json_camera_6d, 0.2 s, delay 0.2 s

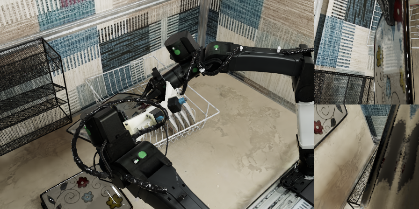R -41 -9 927, -81 57 10, -51 -63 -59, 7. L -89 38 775, -6 -36 93, 41 84 35, 29. Camera 910, 1 -75 -66
{"right": {"position": [-0.041, -0.009, 0.927], "rotation": [0.276, 0.527, -0.804, -0.511, -0.628, -0.587], "gripper": 0.007}, "left": {"position": [-0.089, 0.038, 0.775], "rotation": [0.908, -0.407, -0.098, 0.414, 0.841, 0.349], "gripper": 0.029}}

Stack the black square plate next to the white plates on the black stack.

{"right": {"position": [-0.060, 0.015, 0.906], "rotation": [0.270, 0.568, -0.777, -0.457, -0.635, -0.623], "gripper": 0.000}, "left": {"position": [-0.079, 0.034, 0.771], "rotation": [0.762, -0.623, -0.179, 0.648, 0.730, 0.218], "gripper": 0.028}}
